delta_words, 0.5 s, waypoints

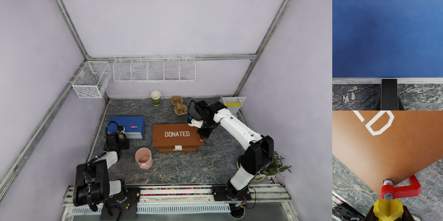R 215 723 396, 0 100 0, 59 0 80, 29. L -291 846 433, 0 69 73, 100 0 0, 9. Camera 888, -1 77 63, 100 1 0

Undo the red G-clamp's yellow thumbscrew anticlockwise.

R left 1 down 1 ccw 70 close 29 L ccw 1 close 6
